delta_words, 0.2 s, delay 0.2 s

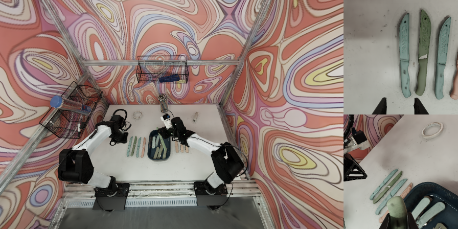R -91 706 440, -81 44 39, 58 48 66, 18. L -348 789 402, 0 99 13, 100 0 0, 30. Camera 896, -1 77 64, 100 1 0

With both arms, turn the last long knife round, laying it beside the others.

R left 10 near 5 tipnear 19 cw 1 tipleft 4 close 18 L right 26 up 30 near 1 tipaway 13 cw 7 tipright 7 open 12
